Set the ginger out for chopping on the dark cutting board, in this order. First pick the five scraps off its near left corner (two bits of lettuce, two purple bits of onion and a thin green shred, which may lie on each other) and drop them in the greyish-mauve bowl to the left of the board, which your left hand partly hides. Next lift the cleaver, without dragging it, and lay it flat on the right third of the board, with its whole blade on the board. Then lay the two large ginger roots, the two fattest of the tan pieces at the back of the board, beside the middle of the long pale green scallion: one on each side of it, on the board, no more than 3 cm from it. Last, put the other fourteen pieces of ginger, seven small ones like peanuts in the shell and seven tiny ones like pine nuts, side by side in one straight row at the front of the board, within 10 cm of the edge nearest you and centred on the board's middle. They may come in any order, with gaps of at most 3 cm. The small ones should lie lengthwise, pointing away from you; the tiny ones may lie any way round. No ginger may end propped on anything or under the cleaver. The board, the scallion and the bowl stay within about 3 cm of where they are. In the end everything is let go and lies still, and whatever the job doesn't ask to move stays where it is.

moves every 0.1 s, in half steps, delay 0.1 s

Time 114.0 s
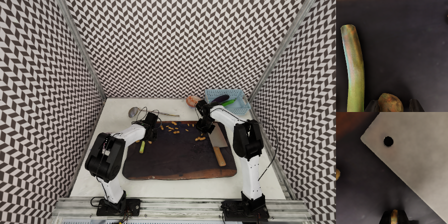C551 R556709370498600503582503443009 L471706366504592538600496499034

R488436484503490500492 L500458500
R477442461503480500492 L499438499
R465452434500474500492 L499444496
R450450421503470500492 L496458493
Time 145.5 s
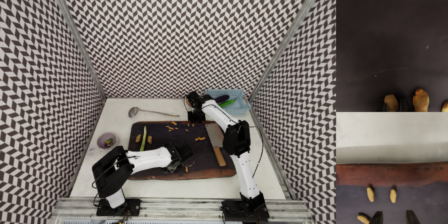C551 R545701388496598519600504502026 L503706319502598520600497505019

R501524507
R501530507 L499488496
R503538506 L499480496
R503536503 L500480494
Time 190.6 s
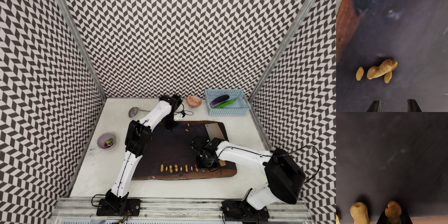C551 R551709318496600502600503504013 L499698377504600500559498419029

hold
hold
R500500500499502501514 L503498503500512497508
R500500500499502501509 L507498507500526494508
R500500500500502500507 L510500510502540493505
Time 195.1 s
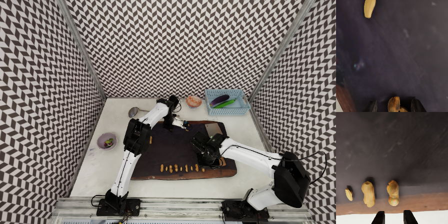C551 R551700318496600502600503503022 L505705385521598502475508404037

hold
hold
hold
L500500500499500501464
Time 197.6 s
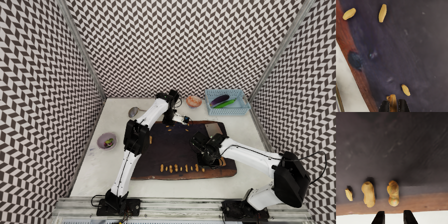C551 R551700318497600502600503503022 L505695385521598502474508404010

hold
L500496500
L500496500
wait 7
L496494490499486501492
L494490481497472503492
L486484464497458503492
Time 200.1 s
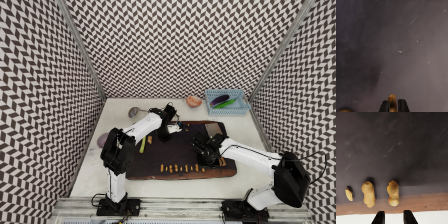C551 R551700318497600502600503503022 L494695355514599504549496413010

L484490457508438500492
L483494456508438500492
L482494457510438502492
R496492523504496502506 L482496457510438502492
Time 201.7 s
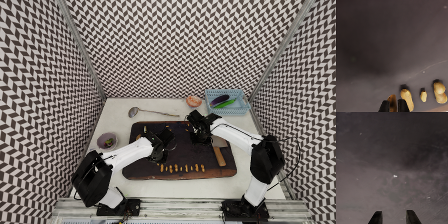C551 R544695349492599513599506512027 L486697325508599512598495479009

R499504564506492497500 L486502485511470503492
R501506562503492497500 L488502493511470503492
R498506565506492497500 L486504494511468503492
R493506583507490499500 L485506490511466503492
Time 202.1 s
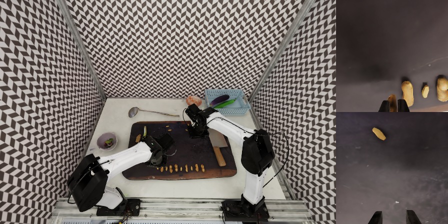C551 R542696361492598516599506516027 L485699321506599513600495493009

R499508564504492499500 L487502495511474503492
R501510562503492497500 L491508503511482503492
R499512561503492497500 L493514510511488503492
R496514566506492497500 L493518510511492503492
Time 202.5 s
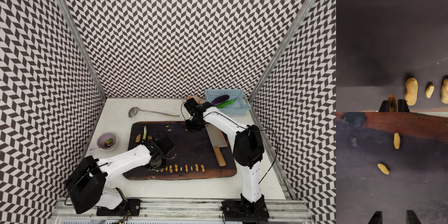C551 R539696373491598519598505519027 L485700319505599514600495503009

R501516559503494497500 L495518510511496503492
R507514537502496496500 L497512511511496503492
R506512530500496497500 L498510513510498505492
R508512523500496497500 L497510511510498505492
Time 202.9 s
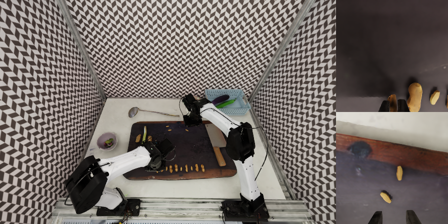C551 R538698382490597522597505522027 L484703319505599515600494505009

R506512527 L495512510508498506492
R508514523500496497500 L491514508507498507492
R509516522 L493512510507498507492
R509514519500496497500 L491512508507498507492
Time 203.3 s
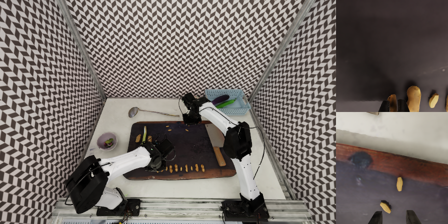C551 R537698386490597523597504524027 L485703319506599515600493505009

R508514520 L491512508507498507492
R508514520 L491512508507498507492
R509512516 L491510508507498507492
R510510507 L491508508507498507492
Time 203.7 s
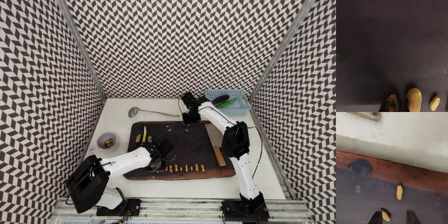C551 R536699389490596524597504525027 L485704319506599515600493505009

R513510502 L491506508507498507492
R511508503 L491506508507498507492
R511508503 L490506507507498507492
R511508503 L491506505507498507492
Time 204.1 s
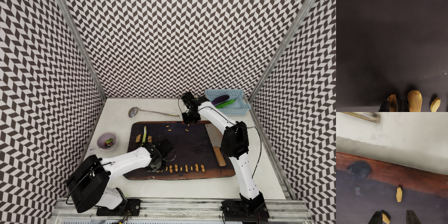C551 R536700389490597524597504525027 L485705319506599516600493505009

R508508503 L493504504505498506492
R506506500 L493504504504498504492
R501504499 L493504504
L491504503
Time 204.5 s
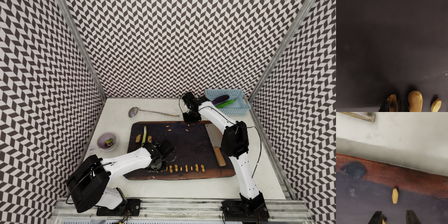C551 R538700389491597523597503525027 L485705319505598518600494505009

L491504503
L491504503
R500508506501504501500 L491504503501498504514
R498514510501506501500 L491504503501500504509
R500522511501510501500 L491504503501500504507
R500528511501514501500
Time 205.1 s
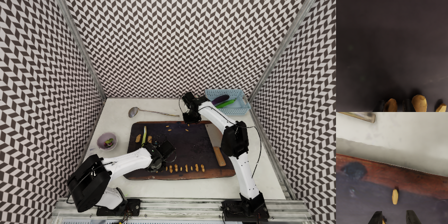C551 R538701389491597523597503525027 L484706320502598519600497506019

R501534510501512501500 L504486499
R501540507501510501500 L504478499
R501534504500508500500 L504478499
R500526506501506501500 L506468500
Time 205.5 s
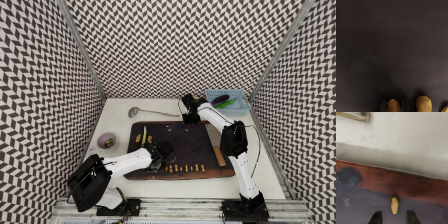C551 R538705390492597524598503522027 L483706319501598519600498506018

R500516506 L510460502
R498512504 L511456503
R500510503 L510456502
R500506503 L508460500
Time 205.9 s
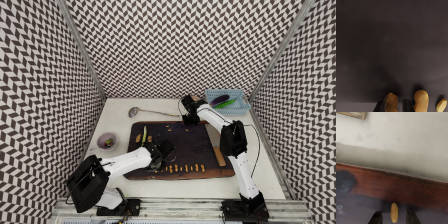C551 R538708390492597524598503521027 L483703320501598519600498506018

R500508503 L506462500
R501508501 L506462500
R500506503 L506466500
R501506501 L507470499
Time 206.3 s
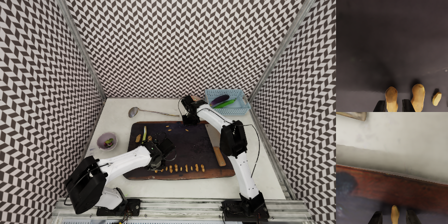C551 R538708390492597524598503521027 L483700320500598518600499506018

R501504501 L508476500
R501504501 L508478500
R501504501 L510478502
R501504501 L510478502502500493500
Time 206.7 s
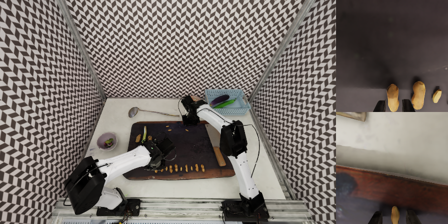C551 R538709391492597524598503521027 L483700319500598518600499506018

L510482502
L507490499
L503498497
L503500497
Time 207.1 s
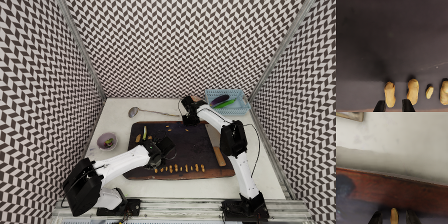C551 R538709391492597524598504519027 L484697320502598520600497506018

hold
hold
hold
hold
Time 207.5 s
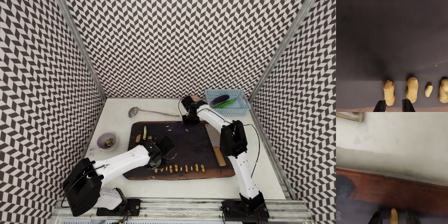C551 R538709391492597525598504519027 L484697320503598519600496505018

hold
R500500497500500500473
R500500497500500500473
R501498499499500499490
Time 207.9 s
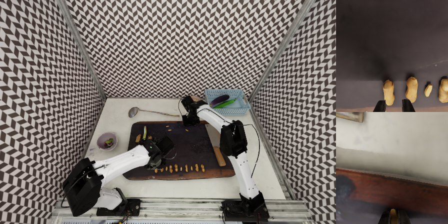C551 R538709391491597525598504519010 L484697320503598519600496505018

R500500497499500499493
R500498497499500499493
R501498499499500499493
R500490497
R500480497
R499460501
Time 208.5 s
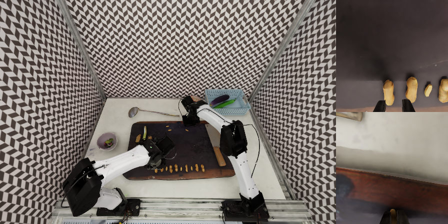C551 R538709390492597524598503519009 L484697320503598519600496505018

R496442504
R501444483
R510462455500504500493
R519472427 L502498511499510501511
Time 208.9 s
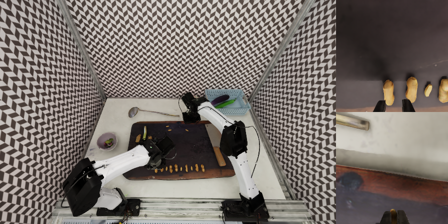C551 R539703390493597524598503519009 L484697320503598519600496505018

R518454423504506504493 L506494521497518503511
R505438435512504507493 L509492527497526503507
R499440438515504510493 L509492538496532504500
R502454435514504509493 L510494546494538505500
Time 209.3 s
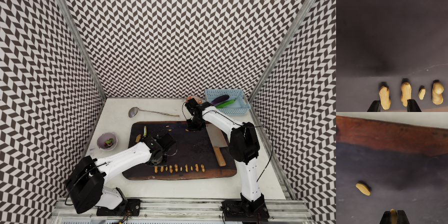C551 R545701375496598519599501516009 L486695324505598519600496499029

R505466435511506506493 L511494550494538505500
R506472434511506506493 L512496551494542505500
R505472432512506507493 L512498551493544507500
R506474434510506507493 L511498550493542507500
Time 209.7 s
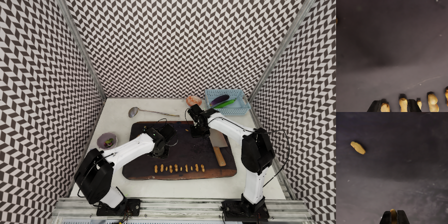C551 R548699362497598520599500513009 L488693333506598517599497484029

R506476434510506507493 L512500551494542505500
R506480434511506509493 L511502550493544504500
R509488431510506507493 L510504548493542504500
R509490428508506506493 L511506550493542504500
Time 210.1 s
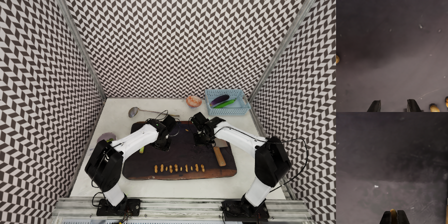C551 R551698348497598521599501511009 L491692344507599515594498466029

R509492431508506506493 L512508551493544504500
R509496431508506506493 L513508549493542504500
R511500430508506506493 L514510550493542504500
R512504428508508506493 L513512549493542504500
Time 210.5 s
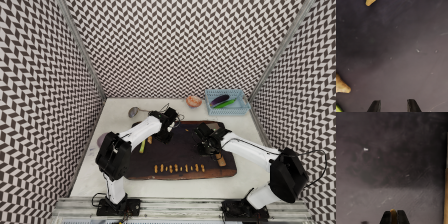C551 R554699335497598522600501509009 L493692354508599513587499450029

R512506431508508506493 L511514547491542503500
R512512434507508504493 L514516556491546503500
R510514441507508504493 L514520561491548503500
R504510461505508506493 L511518544493540501500
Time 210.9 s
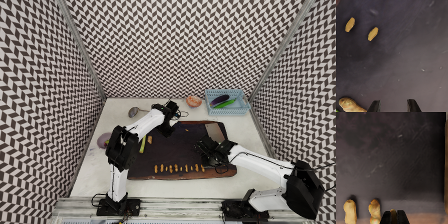C551 R557702322498597523600501508009 L496692365510599511576500435029

R499512484505506506493 L509522536491538503500
R493512501507506507493 L506520527490536501500
R491516505507502504493 L510520531492534500500
R491514505506502503493 L505522526492530500500
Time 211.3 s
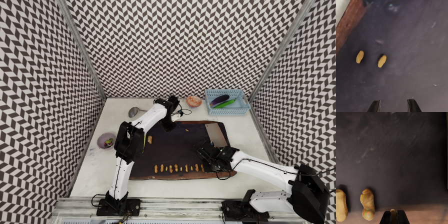C551 R559705318498597523600501505009 L498694374511599509564500423029

R491508505506500503493 L500520511490522501500
R491510505 L501518507491520503500
R494510503 L503518506493520501500
R494510503 L504522507492518500500
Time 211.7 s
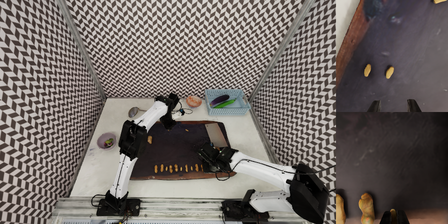C551 R558707318497597524600502504009 L499695378511599508556500417029

R494510503 L501524507492518500500
R494510503 L500524508492518500500
R494510503 L500522508492518500500
R494508503 L501520504492514500500
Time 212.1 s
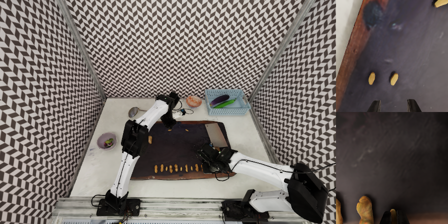C551 R558708318497597525600502504009 L500696381511599507549500413029

R494504503 L500518497492510500500
R494502503 L497518491492506500500
R496500501 L497516491492504500500
R496500501 L499516493493504498500
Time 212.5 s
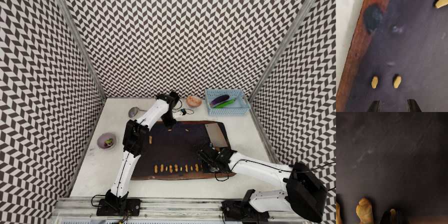C551 R558709319497597525600502504009 L500696382511599506546500411029

L499516493493504498500
L499514493493502498500
L497512494
L499508496
